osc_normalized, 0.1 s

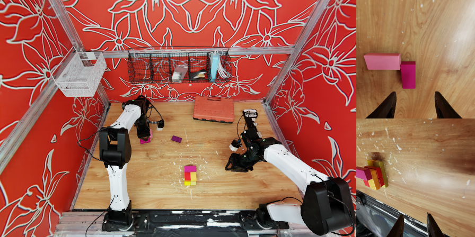R 202 -181 99, -1 47 -88, -1 -88 -47, 33. L 415 254 78, -1 0 -100, -98 -22 1, 50. Camera -107 53 869, 63 1 -78, -1 -100 -2

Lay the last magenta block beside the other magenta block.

[0.000, 0.000, 0.000, 0.000, 0.000, 0.000, 0.30, 0.010, 0.016, -0.016, 0.000, 0.001, 0.007, -0.09]
